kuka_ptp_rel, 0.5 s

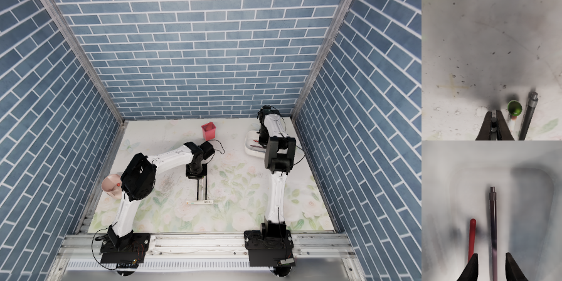R joints -5 139 124 -71 9 100, 481 -384 43, 4 -17 -98, -96 28 -8, 29. L joints -46 127 99 -61 0 -46, 292 0 20, 0 0 -100, -1 -100 0, 8. Camera -138 -86 882, 62 1 -79, -2 -100 -3

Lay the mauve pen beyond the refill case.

R: PTP_REL {A1 0.29, A2 -1.07, A3 -4.28, A4 3.43, A5 -0.41, A6 -0.06}
R: GRIP(29.8)
L: PTP_REL {A1 -0.14, A2 -0.11, A3 -0.13, A4 0.23, A5 0.08, A6 -0.53}
L: GRIP(2.4)
